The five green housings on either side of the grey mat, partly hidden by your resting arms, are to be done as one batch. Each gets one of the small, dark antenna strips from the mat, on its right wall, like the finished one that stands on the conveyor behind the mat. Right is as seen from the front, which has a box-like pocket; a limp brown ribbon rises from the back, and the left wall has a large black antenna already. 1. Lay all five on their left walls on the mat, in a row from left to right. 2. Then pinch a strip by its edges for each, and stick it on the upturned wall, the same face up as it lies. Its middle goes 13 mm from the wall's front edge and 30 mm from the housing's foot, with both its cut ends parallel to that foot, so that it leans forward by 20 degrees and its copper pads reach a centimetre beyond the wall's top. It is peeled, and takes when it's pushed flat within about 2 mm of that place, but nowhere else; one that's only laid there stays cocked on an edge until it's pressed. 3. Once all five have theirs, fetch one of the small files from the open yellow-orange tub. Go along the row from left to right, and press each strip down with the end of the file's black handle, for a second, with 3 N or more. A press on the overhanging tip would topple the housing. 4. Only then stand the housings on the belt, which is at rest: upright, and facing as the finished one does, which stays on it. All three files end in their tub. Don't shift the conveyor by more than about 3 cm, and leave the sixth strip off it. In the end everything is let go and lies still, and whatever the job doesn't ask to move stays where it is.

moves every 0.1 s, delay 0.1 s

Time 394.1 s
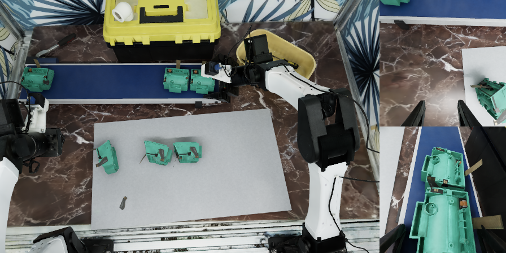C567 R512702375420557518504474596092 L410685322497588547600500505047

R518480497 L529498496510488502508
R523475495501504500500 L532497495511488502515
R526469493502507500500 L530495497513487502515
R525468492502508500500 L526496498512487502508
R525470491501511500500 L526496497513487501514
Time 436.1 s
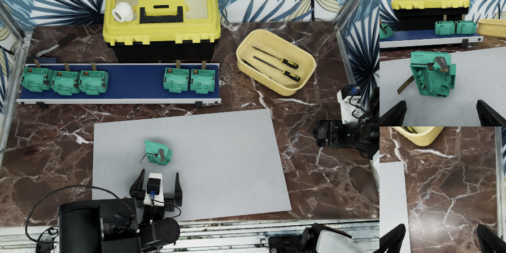C567 R593684327500590544600499501093 L478707306508520598600502492092

L495496500
L497498500
L500498500
L500498500
hold
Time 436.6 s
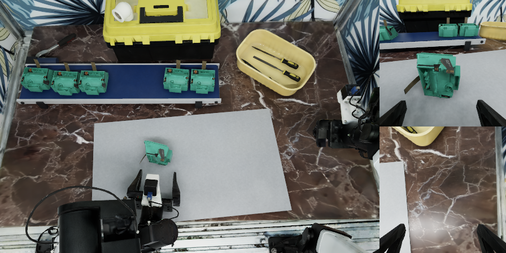C567 R593684327500590544600499501093 L476706305506519598600502493092

hold
hold
hold
hold
L505501513500498500500
L510501526500495500500
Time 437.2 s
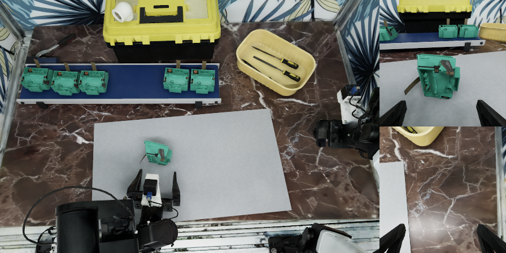C567 R593684327500590544600499501093 L477705306506518598600501493092

L509504535500495500500
L506509536499497501500
L503509522
L505507515499502501495
L507504511500503499495
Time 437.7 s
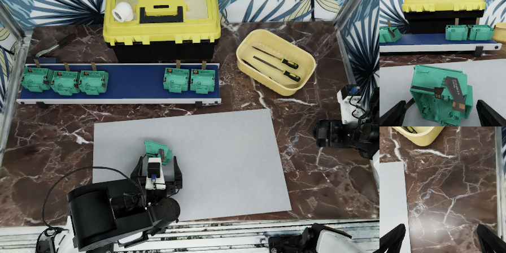C567 R593684327500590544600499501093 L476707316498519598600502502092

L506505510499502499491
L503505508499502500494
L504504506499502499493
L504504504
L504504503500501499493
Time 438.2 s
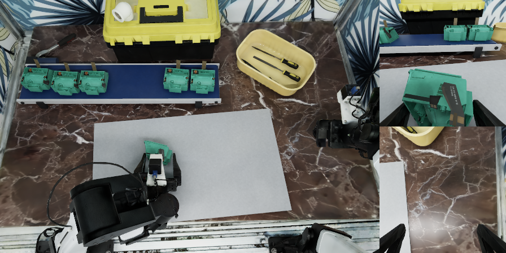C567 R593684327500590544600499501093 L477707319499519598600502501080

L503504503500501499495
L503504503500501500493
L503504503
L502503503499501500494
L502502502
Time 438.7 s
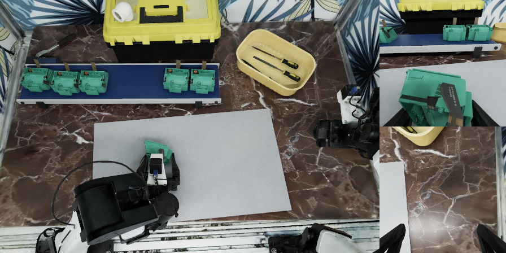C567 R593684327500590544600499501093 L477708319499518598600502501070

L502502501499501500488
L502502501499501500488
L501502500499501500489
hold
hold
